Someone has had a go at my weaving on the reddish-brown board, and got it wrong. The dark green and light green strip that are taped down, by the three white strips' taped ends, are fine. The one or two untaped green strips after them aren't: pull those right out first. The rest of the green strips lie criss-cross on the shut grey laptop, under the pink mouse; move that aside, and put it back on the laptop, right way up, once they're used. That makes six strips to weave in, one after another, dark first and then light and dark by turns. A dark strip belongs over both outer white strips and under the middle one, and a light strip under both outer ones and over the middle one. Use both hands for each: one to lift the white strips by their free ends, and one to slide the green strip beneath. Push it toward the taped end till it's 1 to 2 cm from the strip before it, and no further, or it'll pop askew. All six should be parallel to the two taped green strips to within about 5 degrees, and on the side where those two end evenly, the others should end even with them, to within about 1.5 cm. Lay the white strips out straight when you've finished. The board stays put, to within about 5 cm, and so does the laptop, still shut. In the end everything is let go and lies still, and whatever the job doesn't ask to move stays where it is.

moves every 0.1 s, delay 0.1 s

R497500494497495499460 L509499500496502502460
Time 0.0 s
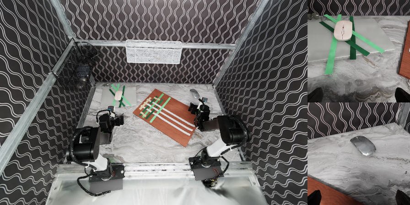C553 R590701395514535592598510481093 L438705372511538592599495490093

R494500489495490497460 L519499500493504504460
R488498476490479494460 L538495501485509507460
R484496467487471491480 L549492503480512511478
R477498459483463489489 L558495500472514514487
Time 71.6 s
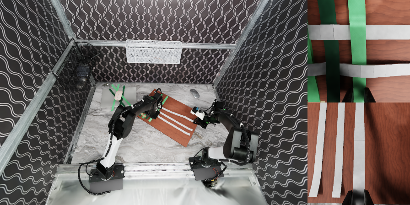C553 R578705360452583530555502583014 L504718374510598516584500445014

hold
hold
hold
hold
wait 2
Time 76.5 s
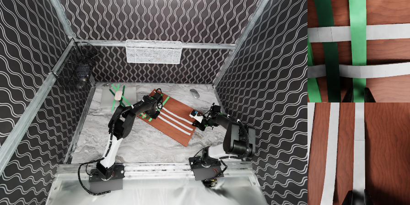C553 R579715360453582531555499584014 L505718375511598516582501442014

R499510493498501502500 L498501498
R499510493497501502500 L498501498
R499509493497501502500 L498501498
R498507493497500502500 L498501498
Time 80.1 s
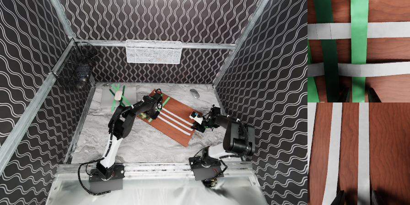C553 R579717358451582530555503584034 L504718374511598515583499444024

R503500503 L500480501
R502492501 L497470504501499500500
R502484501 L494460508503499499500
R498480496 L481460516505496498500
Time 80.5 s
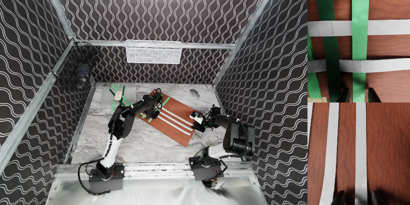C553 R580717358452582530556502583034 L504716374510599514583499444024

R495478493 L467464521507493498500
R488485483 L450466531510490497500
R482492475 L439470538512489497500
R483504474 L434473543513488496500
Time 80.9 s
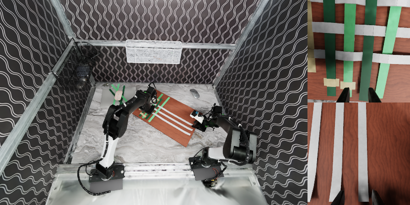C553 R578712357453582533556499583034 L492708380511598519588500453024

R487512477497500501500 L435473547515488496500
R493515487 L437476548516489496500
R497514495 L439478548516490496500
R499510501 L439482549517490496500
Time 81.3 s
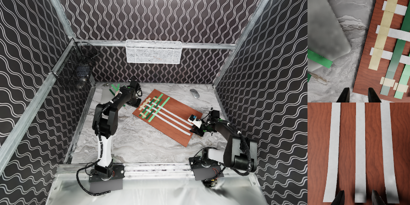C553 R574715349452582530556503583034 L468704393509595531595501469024

R499509503 L439485550517490496500
R499507502 L442491549516491496500
R499504501 L445498547515491496500
R499502501 L456503544513493497500
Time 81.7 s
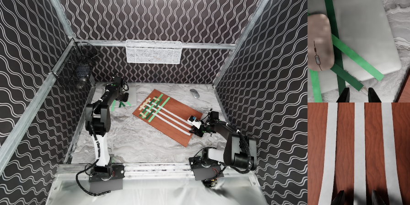C553 R575717350452582531556502583034 L445702405506590544599501485024

R499502499 L464504541512495498500
R499502499 L476499534511497498500
R498502498 L484495529510499499500
R498502498 L493493522508500499500
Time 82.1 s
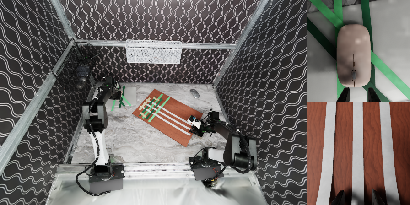C553 R575718350452582531556501583034 L431706412504587550600499494024

R499501498 L499493518507501500500
L502494515506502500500
L502495513505502501500
L502496512504502501500
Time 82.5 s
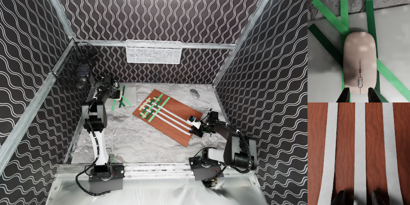C553 R574718350452582531556501583034 L430705414504585553600499495024

L501496511504502501500
L501496509503502501500
L502497506
L502498504
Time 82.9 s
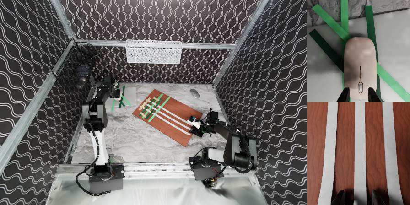C553 R574718350452582531556501583034 L430704417504584555600499494024

L501499502
hold
hold
hold
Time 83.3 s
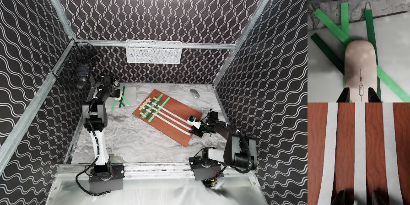C553 R574718350452582531556501583034 L430704417504583556600500493024

L501501499500500499540
L500501499500499499540
L500501499500499500540
L500501499500499500519
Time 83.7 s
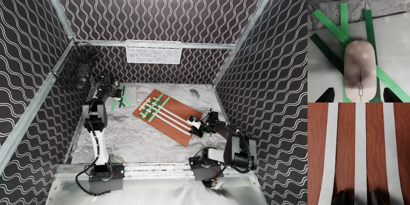C553 R574718350452582530556502583034 L430704418504583556600500493068

L500501499500499500510
L499501498
L499501498
L499502498
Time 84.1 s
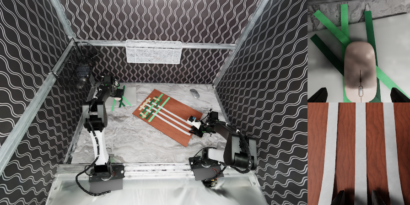C553 R574718350452582530556502583034 L430704418504583556600500493081

L501506503
L503511509
L503516514499498500500
L503519517
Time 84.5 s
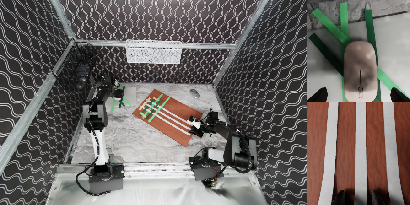C553 R574718350452582530556502583034 L430706418504583556600499493081

L502516518
L501512517
L499508516503498501500
L499506515503499501500
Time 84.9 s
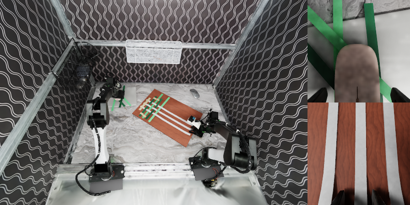C553 R574718350452582530556502583034 L431713422505584554600498494081

L499504513
L500503513
L500500510
L500498507
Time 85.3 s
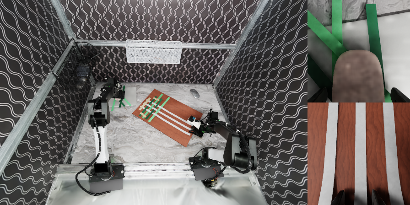C553 R574718350452582530556502583034 L431716424505584555600498494081

L500497506
L499497506
L499497505
L499497505
L499498504
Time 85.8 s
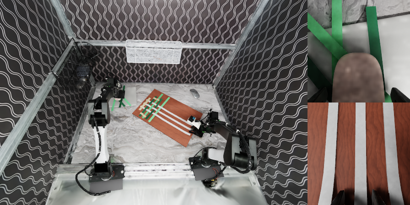C553 R574718350452582531556502583034 L431715425504583555600499494081

L500500502
hold
hold
hold
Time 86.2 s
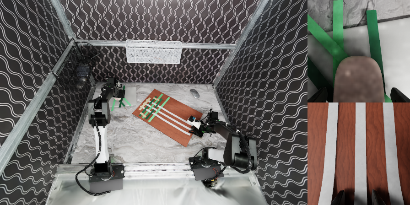C553 R574718350452582531556502583034 L431715426504583556600499494081

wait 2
L500500500500500500465
L500500500500500500465
L500500500500500500481
L500500500500500500492
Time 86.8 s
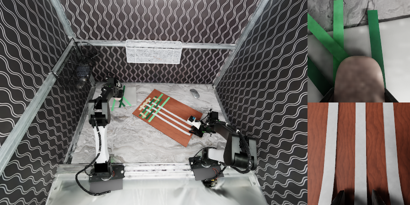C553 R574718350452582531556502583034 L431715426503583556600500494055

L500500500500500500492
L500500500500500500492
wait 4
L500491500
L500482500
L500473495
L501466489
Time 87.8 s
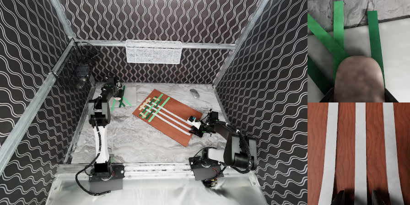C553 R574718350452582531556502583034 L431714426504583556600500494055

L502469473
L504466460
L506466445503500500490
L507466442506501500490
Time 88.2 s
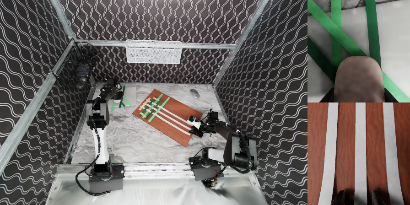C553 R574718350452582531556502583034 L432713416504586550600499495055

L508470439508501500490
L507473438508501500490
L507476443509500500490
L506477449509500500490
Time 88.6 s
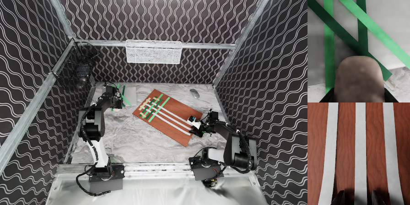C553 R574718350452582531556502583034 L435710392504587549600499493055

L505484461508500500490
L504491469507500500490
L502504482506500500490
L501514489505500500490
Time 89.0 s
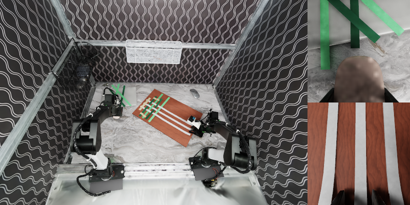C553 R574718350452582531556502583034 L438710378505585552600499493055

L500517498506500500490
L500517503506500500490
L500515505505500500490
L500512504504500500490
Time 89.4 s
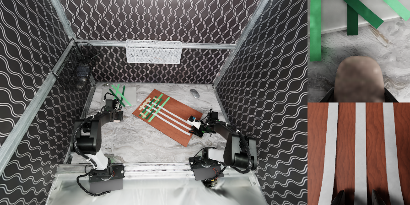C553 R574718350452582531556502583034 L438717375505585553600499493055

L500507504504500500490
L500505503504500500490
L500502501503500500490
hold
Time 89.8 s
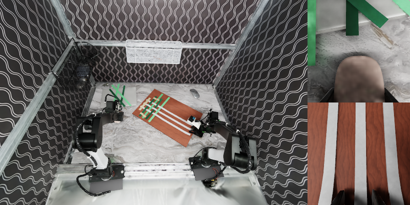C553 R574718350452582531556502583034 L438720377505584555600499493055

L500501497
L500501497
L500501497
L500502496
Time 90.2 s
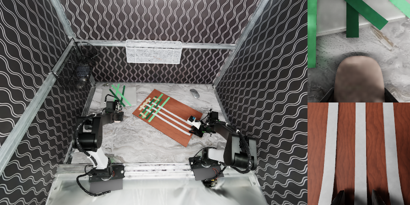C553 R574718350452582531556502583034 L438720377505583556600499493055

L500502496
L500502496
L500502496499500500518
L500502496499500500518
